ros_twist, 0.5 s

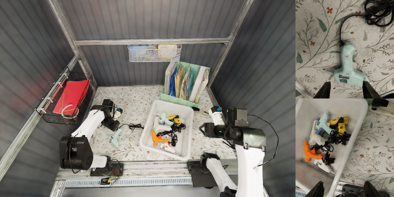R 136 -272 268, 52 24 -82, 6 -97 -24, 53. L 241 279 108, 8 -5 -99, -52 -86 0, 49. Camera -150 33 875, 64 0 -77, -2 -100 -2

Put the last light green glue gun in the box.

right_twist: {linear: {x: 0.000, y: 0.000, z: 0.000}, angular: {x: 0.00, y: 0.00, z: 0.00}}
right_gripper: {position: 0.053}
left_twist: {linear: {x: 0.008, y: -0.005, z: -0.087}, angular: {x: -0.01, y: -0.09, z: -0.06}}
left_gripper: {position: 0.048}
